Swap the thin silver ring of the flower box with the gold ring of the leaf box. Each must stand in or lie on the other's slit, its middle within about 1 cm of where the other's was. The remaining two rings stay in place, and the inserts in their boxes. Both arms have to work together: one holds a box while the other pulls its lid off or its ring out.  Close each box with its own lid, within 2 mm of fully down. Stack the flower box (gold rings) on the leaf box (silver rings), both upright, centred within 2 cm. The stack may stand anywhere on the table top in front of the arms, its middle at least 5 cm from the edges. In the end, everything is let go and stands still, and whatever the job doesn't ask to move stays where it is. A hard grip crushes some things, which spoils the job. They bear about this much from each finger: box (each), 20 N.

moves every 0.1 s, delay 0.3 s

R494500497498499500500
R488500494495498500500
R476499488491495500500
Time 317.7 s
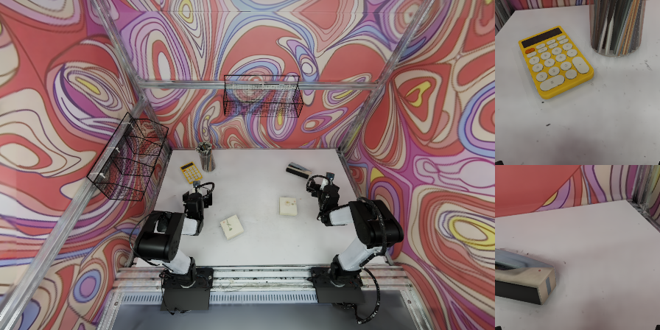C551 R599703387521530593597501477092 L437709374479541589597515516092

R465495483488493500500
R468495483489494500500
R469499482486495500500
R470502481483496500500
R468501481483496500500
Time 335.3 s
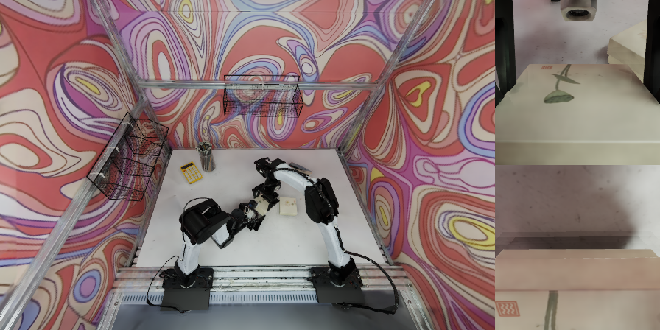C551 R520716358474592472571498430086 L515720353565537566571500430092

hold
L499501499500500500495
L499501499500500500495
L499501499500500501495
L499500499499500501495
L499500499499500501495
L499500499499500501495
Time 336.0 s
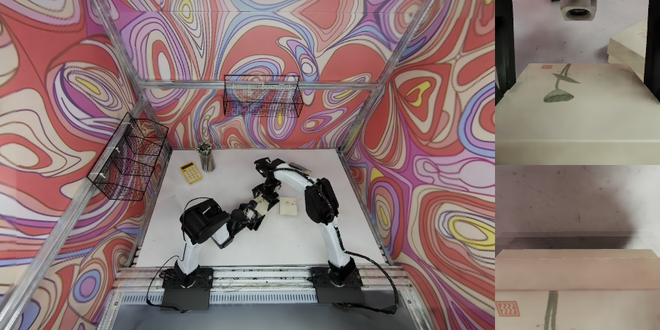C551 R519716358474592472571498430086 L515720353565537566571500430088

hold
hold
hold
hold
hold
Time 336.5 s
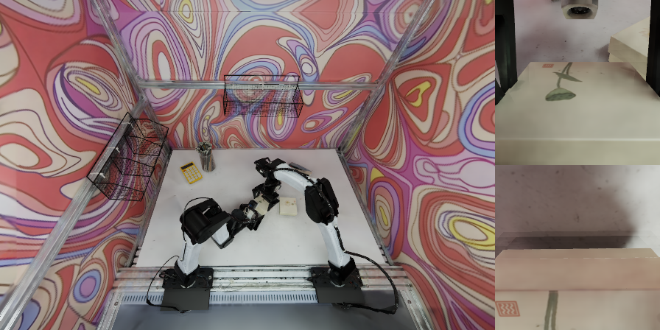C551 R520716358474592471572498430086 L515720353565538566571500430082

hold
hold
hold
R501496502
R502492503
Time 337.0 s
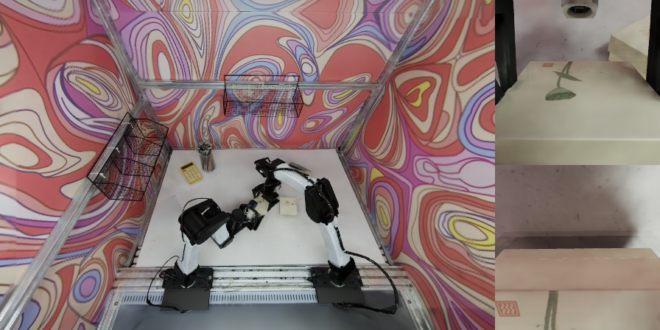C551 R520716358474592471572498430086 L515720353565538566571500430082

R504485505
R505479506
R512476508501500499500 L500502500
R520476508501501498500 L501502499
R533486507502502496500 L502503499
R546493501501503493500 L501504500
R551497497502503492500 L501505502
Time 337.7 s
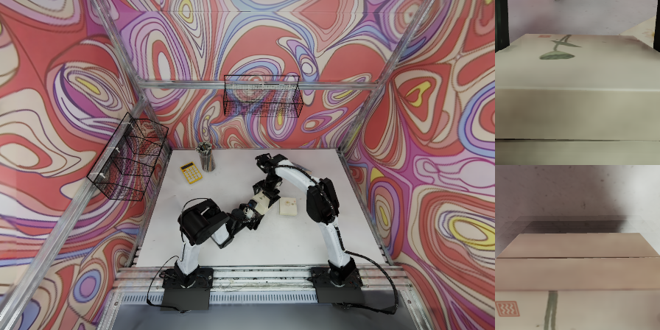C551 R520710361473593473571500430086 L515720353564538566572499431082

R552498499504503492500 L500507502500499501500
R550499502506503492500 L501507503
R550501503506503492500 L501507503501498501500
R536501502505501494500 L501506503
R537501502505501494500 L501509503500498502500
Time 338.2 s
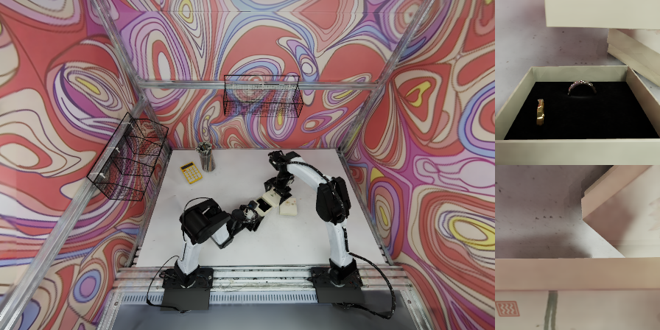C551 R536708363477594477567498426086 L515722352565540565571499430082

R540502501505501493500 L500512503499498503500
R547502500505502492500 L500515503498498504500
R537500500504501493500 L499514503498498503500
R538500501505501493500 L498513502498498503500
R540502501505501492500 L498513502498498503500
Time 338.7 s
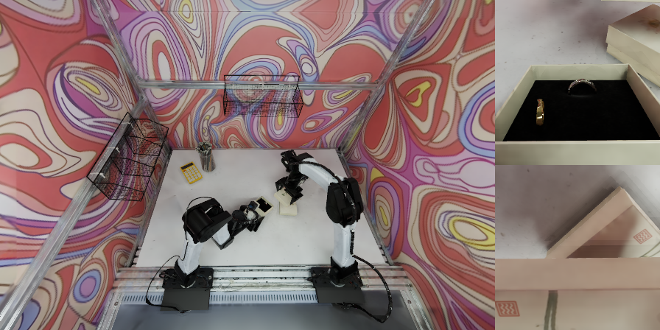C551 R550710365481597483563498422086 L515723353565539565571499430082

R548503499505502492500 L498512502498498503500
R538501500504502493500 L498512502498498503500
R539501500504501493500 L498511502498498503510
R540502500504501492500 L498510501498498503510
R546503498504501491500 L498505501499499502506
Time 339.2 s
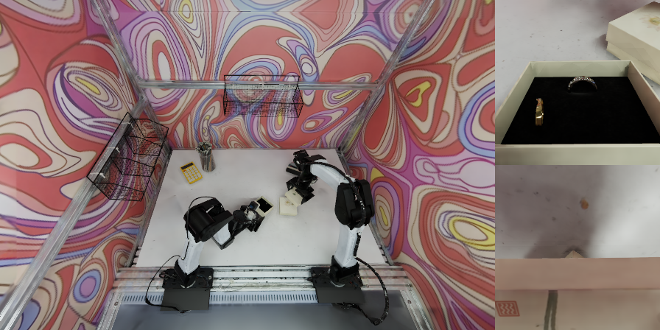C551 R565711366487598489559499419086 L516724353565540565571499430082

R538501498503501492500 L498502502
R537506499504501492500 L497502501
R535512499504501493500 L498502500
R532515497503501493500 L499501499
R525518498502500494500
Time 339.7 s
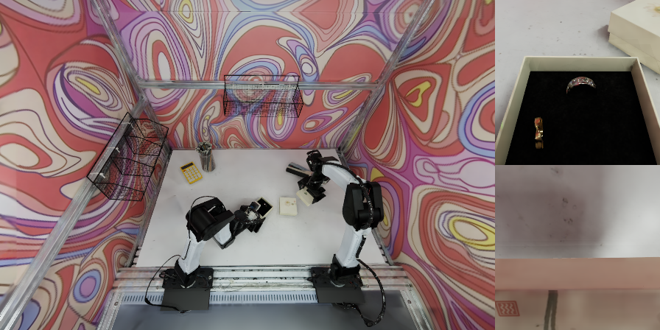C551 R579712368492600495555500416086 L516726353564542565571500430091

R514518499502499495500
R507519498501498497500 L498501500
R505520496500499497500
R505519496499499497500
R505519494498499497500
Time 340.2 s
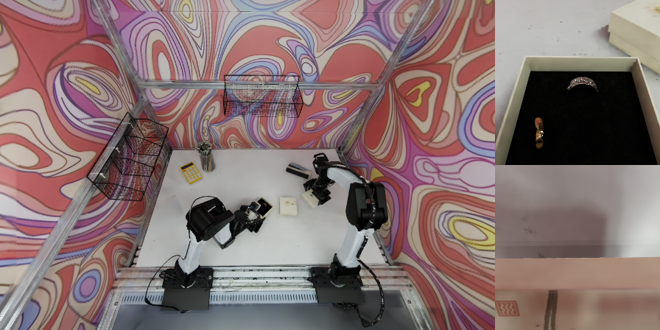C551 R587718369496600498553501415086 L516726353564542565571500430091

R505519494497499497500
R505520492496499497500
R505521491496499497500
R505520490496500497500
R505517490496500497500
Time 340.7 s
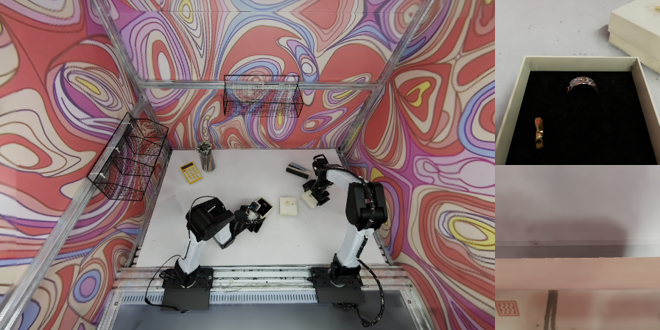C551 R587721370496600502554504416086 L516726353564542565571500430091

R505514490496500497500
R505512490496500497500
R505511489495500497500
R505511489495500497500
R505511489495500497500
